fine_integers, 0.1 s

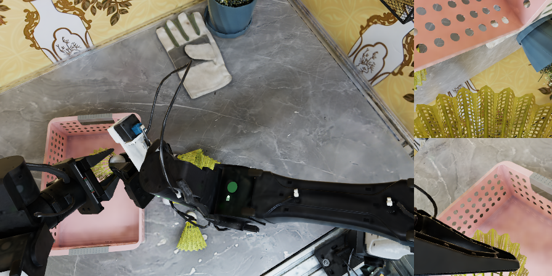R 360 63 188, 71 54 -45, 41 -84 -35, 24. L 375 79 168, 33 -78 -53, 85 0 53, 42. Camera 159 -3 745, 28 -16 -95, -49 -87 0
35982,6320,18818,-22859,-2776,-12214,2441,37506,7936,16801,17063,12955,-2888,4175

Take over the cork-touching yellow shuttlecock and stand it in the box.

36097,6245,18627,-22903,-2674,-12238,1912,37405,7747,16790,17120,12888,-2997,3624
